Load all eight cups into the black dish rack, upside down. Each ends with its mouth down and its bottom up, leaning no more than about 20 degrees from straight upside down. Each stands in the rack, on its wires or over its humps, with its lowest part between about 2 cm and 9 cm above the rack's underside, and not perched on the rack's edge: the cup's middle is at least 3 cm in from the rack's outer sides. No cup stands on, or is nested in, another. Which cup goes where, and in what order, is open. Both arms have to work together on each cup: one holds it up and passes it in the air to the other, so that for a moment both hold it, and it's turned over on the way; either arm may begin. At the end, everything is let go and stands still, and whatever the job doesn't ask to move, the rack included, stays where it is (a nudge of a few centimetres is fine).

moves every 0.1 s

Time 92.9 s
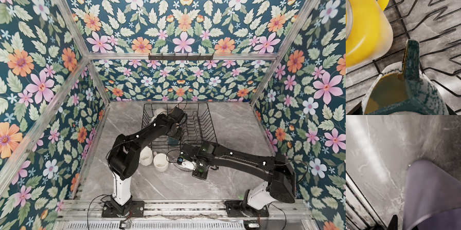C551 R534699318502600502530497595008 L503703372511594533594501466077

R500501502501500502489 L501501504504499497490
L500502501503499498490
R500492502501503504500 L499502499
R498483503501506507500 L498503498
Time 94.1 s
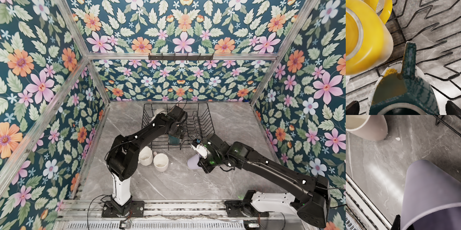C551 R532685324451586515569527567005 L504697374514592538594500466094

R468452519491524550496 L496451496498498499500
R468447520491522552496 L491458497496495498500
R470441520490517554496 L484483500494489493500
R470434520490514556496 L480502504492484488500
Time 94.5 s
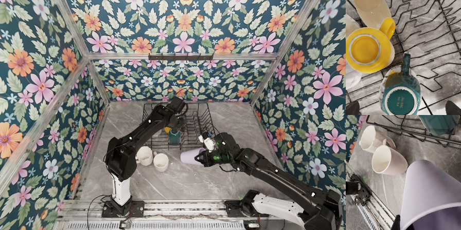C551 R529678330425561524565562544005 L504684376516590541595496470094

R473425520489507557496 L474513507491478480500
R475418518489501557496 L475512510493475472500
R481412515491493554496 L479496504497475465500
R485410510493486550496 L484479500502476460500
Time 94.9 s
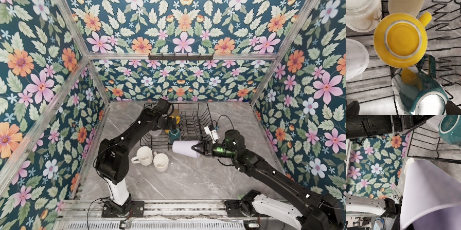C551 R524665338406524526530592526005 L493689378525588540596474498094

R490420503497481540496 L489463490507480455500
R495430496501479530496 L493456485510484452500
R497446489505483520496 L494454479513490450500
R498458488507488513496 L496454477515494449500
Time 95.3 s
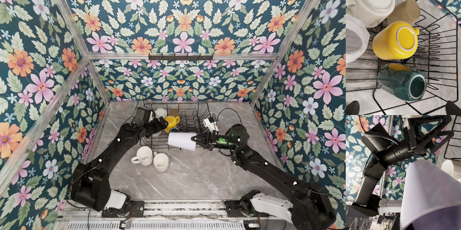C551 R522653340401500514503598520005 L486678371549567556576436511094

R498466489508492509496 L497452471520501451500
R499472493508495507496 L498448467525506454500
R499475496507496506496 L499442459532512461500
R499477497507497505496 L500438453537515467500
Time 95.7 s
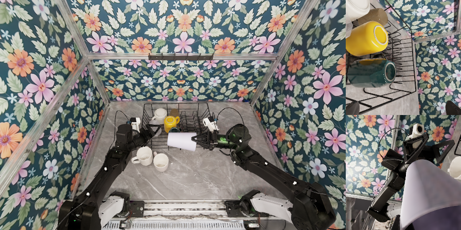C551 R522649338400496509498598522005 L481668359568528568542410495094

R499480498507498504496 L506440447539521476500
R499486499505499503496 L511446442540525483500
R500493500503500502496 L523459444535530490500
L531472446530534495500
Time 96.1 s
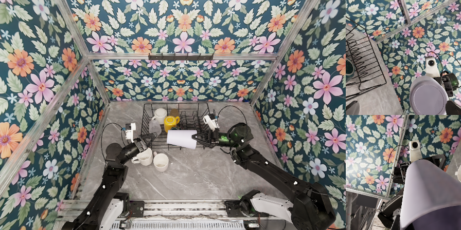C551 R522645338401492507494596527005 L483656343582492556521412458094

L534484458522532499500
R500502501 L533493468515528500500
R500503501 L522498479509519501500
R500502501 L511498485506511501500
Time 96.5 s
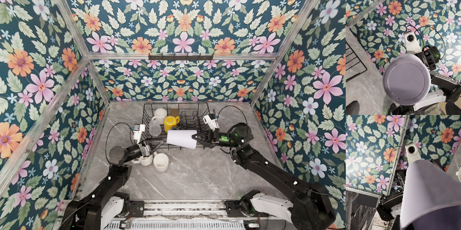C551 R522644338401492507494596528005 L491654335593486533507418444094

R500502501 L504497490505506501500
R500502501 L502500494503504501500
R500502501 L502501496501503501500
L502503497
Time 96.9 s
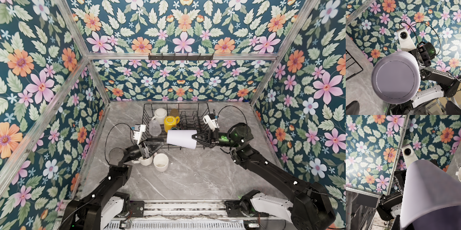C551 R522645338401492507494596527005 L492653333594484530506420440094

L501504498
L501503499
L501503500
L500503501
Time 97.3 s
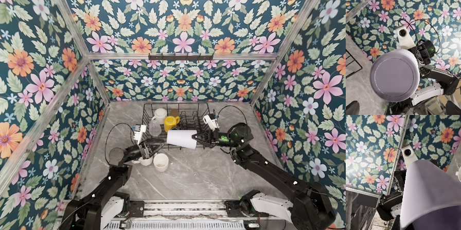C551 R522645338401492507494596527005 L492653333595485528505420440094

L500502501
hold
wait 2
L511502509500501497500
L522504518500502495500
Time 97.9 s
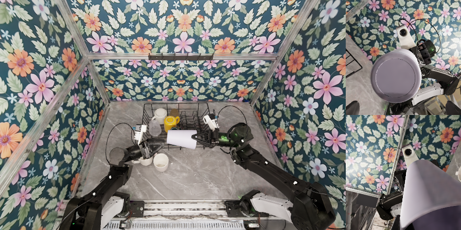C551 R522645338401492507494596527005 L494655333595485527504419441094

L531497518501500496500
L531484516503497497500
L527468511510495497500
L524473515508494498500
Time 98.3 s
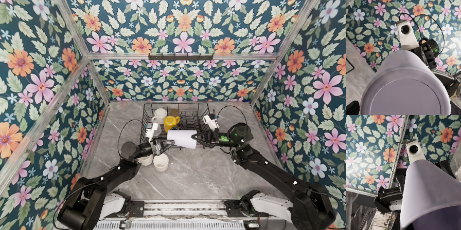C551 R522645338401492507494596527005 L505654336596484523500418443094

L514487516504493499500
L507495515502494500500
L501497512502495500500
L500495509503496500500
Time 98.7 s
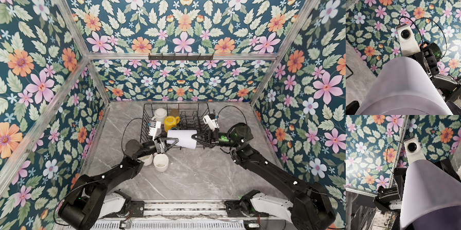C551 R522645338401492507494596527005 L508653337595484525501418443094

L500493507503497500460
L500493506503497499460
L500493505503498499460
L500494504503498499460
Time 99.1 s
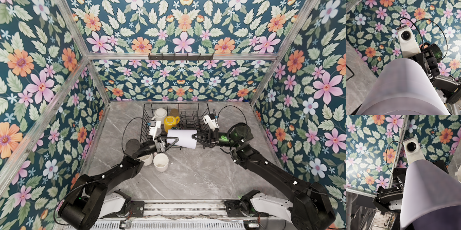C551 R522645338401492508494596527005 L508653338595484526502418443070

L500494504503498499460
L499495503502498499460
L499495502502498499490
L499496502
R499501499499500499526 L499496502
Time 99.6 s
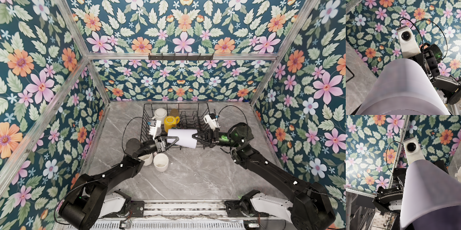C551 R522645338401492508494596528008 L508653339595484526502419442070

R499502499499500499526 L499496502
R499501499499499499519 L499497501
L501501496
L501502494499503501490
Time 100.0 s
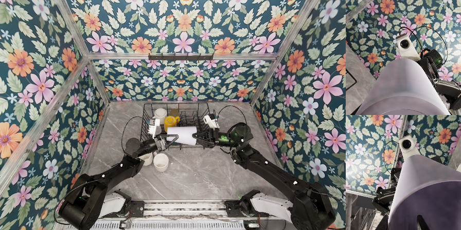C551 R522645338401493508495596526030 L508651341594482530504420441070

R500498499 L501502494499503501490
R511498497503499501500 L501502494499503501490
R523499495505498501500 L501502494499503501490
R537500495503499501500 L486500494500504499490
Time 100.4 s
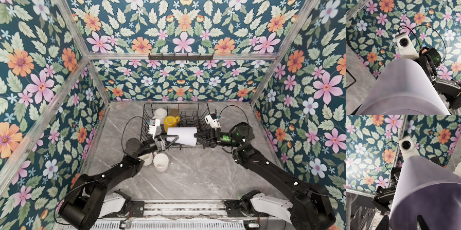C551 R526645339401493509495596527030 L508651340594482528503420440070

R546502494500500500500 L472499495500504498490
R536503497487502497500 L470501510497495502490
R523504501476504494500 L479503521494487507490
R517507505464507492540 L487507533491480515490
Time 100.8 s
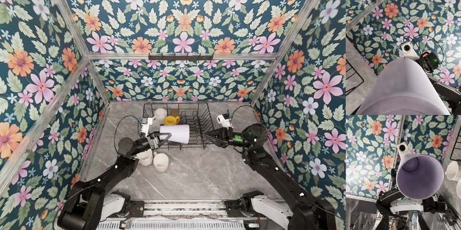C551 R537645340401496515499598518040 L500650343593485534509419441070

R518508510457511491540 L487512547488473523490
R522513511453514489540 L485522553485470533490
R523519509451516488527 L481534552481470541490
R523522506452515488516 L478543544479476548490
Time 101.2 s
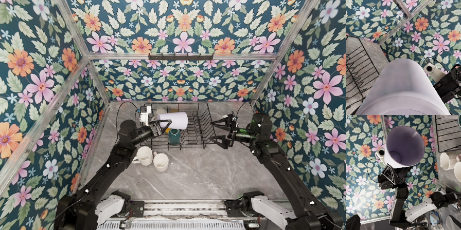C551 R543643344404513526508598480093 L497645359581509558542423453070

R523526503453514489500 L475550536478481552490
R520526500460511491500 L472555527477487555490
R516522496467508492500 L469555517477492556490
R511516494478505495500 L467550509478499556490
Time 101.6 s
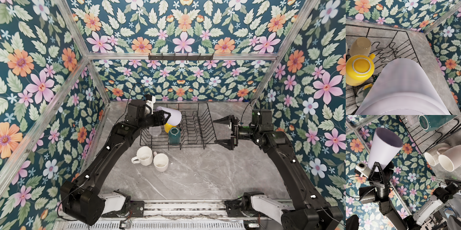C551 R548648345409531529512583446095 L492652371558552563579446472070

R507511494487503497500 L465546504478503556490
R504507496493502498500 L466542499479508553490
R503504498496501499500 L467539495479511550490
R502502499 L470541490481510540490
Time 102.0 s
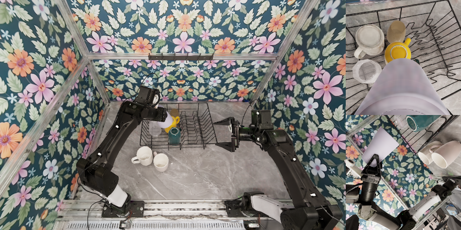C551 R549650344411536527513578439095 L485660376530581551594483472070

R502500500 L475543488484509530490
R502499501 L481536486488506520490
R501499501 L487524490492503512490
L492518493494502508490
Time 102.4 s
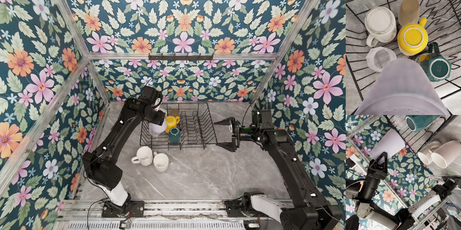C551 R550650344411536527513578439095 L480666373518588544594497467070

L494517494494501506490
L495516495494500505490
L496515495494500504490
L497514496495500504490
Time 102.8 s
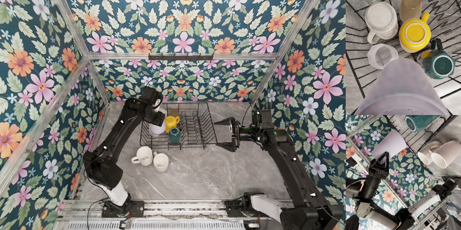C551 R550650344411536527513578439095 L479668373516590541594499466070

L498511497496500503490
L499506498
hold
hold
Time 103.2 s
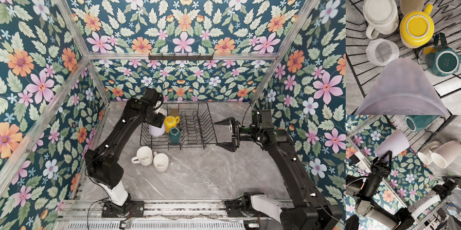C551 R550650344411536527513578439095 L479670372514591538594500466070

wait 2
L495503490503500498490
L491508480505500497490
L493519485505500498490
L501519501507500497490
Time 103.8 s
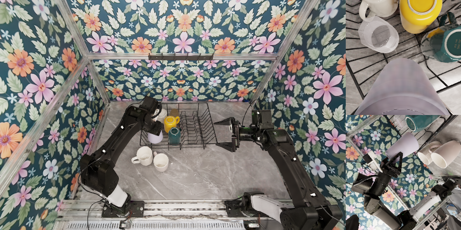C551 R550650344411536527513578439095 L476679365512593535594500466070

L507523515508500496490
L506532516507500496490
L505531513507499497490
L505526512507499497490
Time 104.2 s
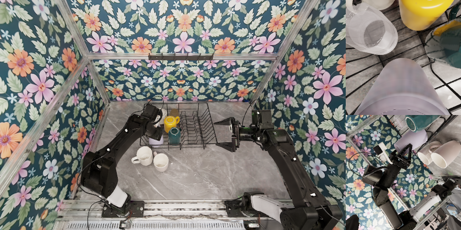C551 R550650344411536527513578439095 L476692365512593536594501466070

L506517513508500496490
L504515511506500497490
L504511509505500497490
L504506510505499497490
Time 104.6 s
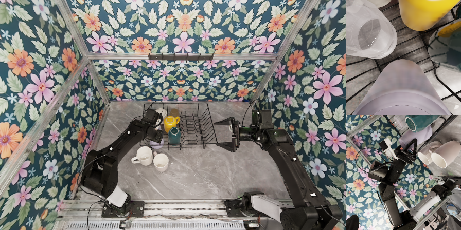C551 R550650344411536527513578439095 L476698366513592538594501466070

L504504509505499497490
L503502508504499498490
L503501507503499498490
L503500507503500498490
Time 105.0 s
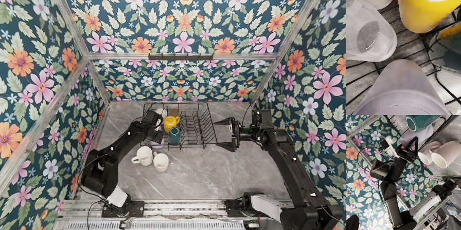C551 R550650344411536527513578439095 L477700367514591539594501466070

L503500506502500498490
L502500505
L502499504502499498515
L502498504502499498515
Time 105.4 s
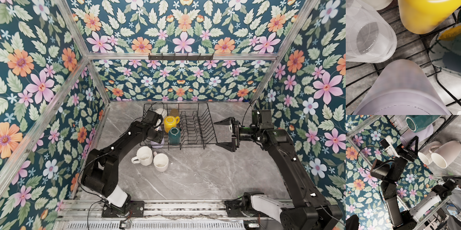C551 R550650344411536527513578439095 L477700368514591540594501466077

L502498504502499498514
L501499502
hold
hold
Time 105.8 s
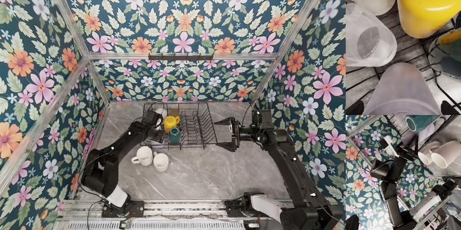C551 R550650344411536527513578439095 L477700369515590541594500466084

L500488499
L500475499
L500460501
L499448503
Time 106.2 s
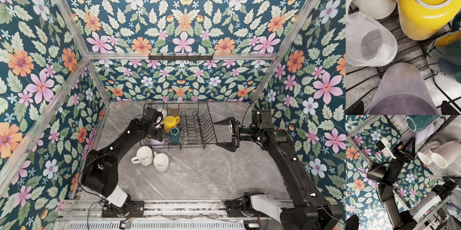C551 R550650344411536527513578439095 L478694370515590542594500466084

L499444499
L499446493
L506465474492504504500
L513484459486508507500
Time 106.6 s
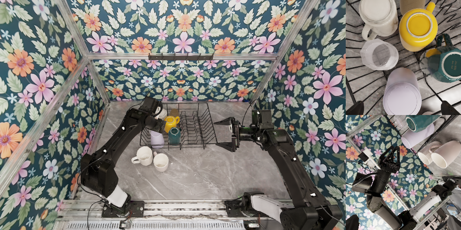C551 R550650344411536527513578439095 L480677370516589544593500464084

L521509442479513511460
L523522434475515514460
L518530429475515514464
L513533427476514514485
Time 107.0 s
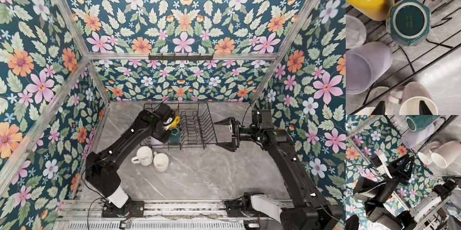C551 R550650344411536527513578439095 L489683350512597522585501448035

L506529428479513514492
L503525429482513513500
L500516443486511511500
L497509454490509509500
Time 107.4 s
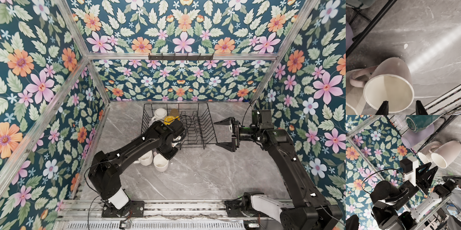C551 R550650344411536527513578439095 L494692331503600505575501434031

L494500472494504506500
L492497484496501504500
L491495491497499503500
L491495492498499502500
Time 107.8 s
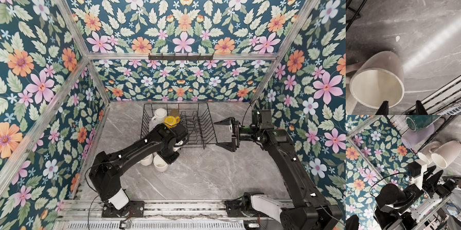C551 R550650344411536527513578439095 L494693327500600502573501431031

L492495492498499502500
L492495493498499502500
L493496494
L495497495
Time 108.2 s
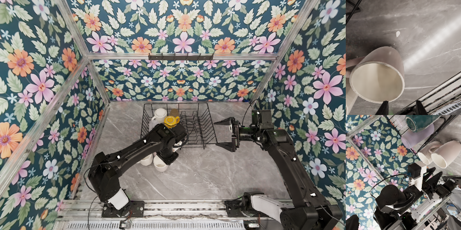C551 R550650344411536527513578439095 L492692326499600501573501432031

L497498498
hold
hold
hold
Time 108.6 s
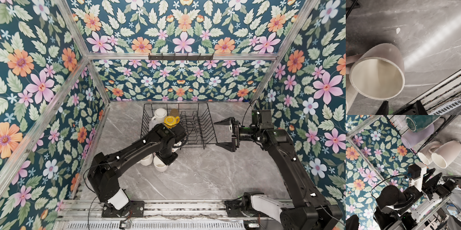C551 R550650344411536527513578439095 L492691325498600500573501432031

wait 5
L499512499
L497524497
L497536496
L500540499
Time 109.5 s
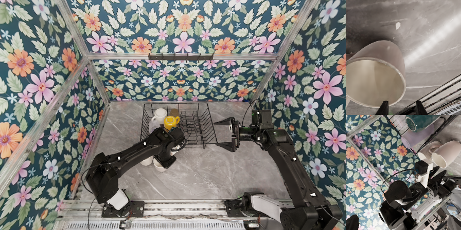C551 R550650344411536527513578439095 L489699323496600498573502432031

L505535504502500498500
L508531506503500497500
L508521506502500497500
L506514505
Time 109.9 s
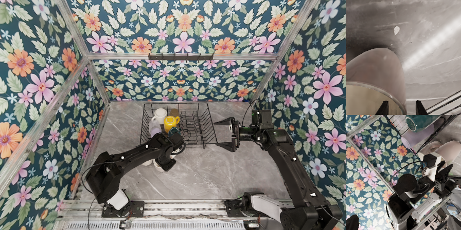C551 R550650344411536527513578439095 L490706323498600500573501432031

L505509503500500499469
L503508502500500500469
L501508500499500501488
L501508500499500501494
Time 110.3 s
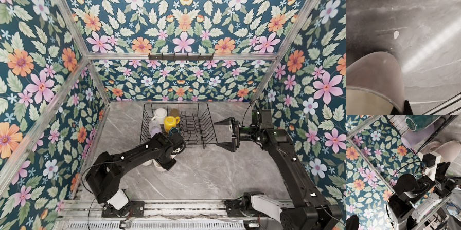C551 R550650344411536527513578439095 L491706324500600501573501432006

L500508500499500501495
L500508499499500502495
L499508499
L499508499
L504499496499500500494
L508490494500499497494
L514478493504498487494
L520467493508498476494
L525454491513499465494
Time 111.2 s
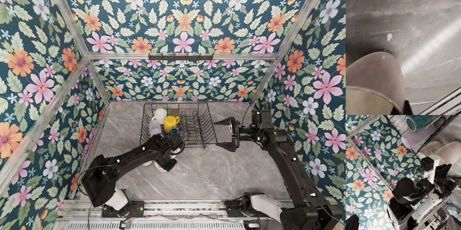C551 R550650344411536527513578439095 L493703322510599503575494434006

L528445493516500458494
L532443497517501455494
L537442502518503453494
L539442511520505452494
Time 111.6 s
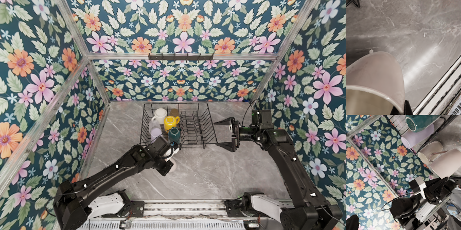C551 R550650344411536527513578439095 L498692318546587515570475433006

L539438520523506450494
R490500500501499499500 L538432528527508450494
R480500500501498497500 L538424531532511450494
R466501501501498498500 L536415531538515451494
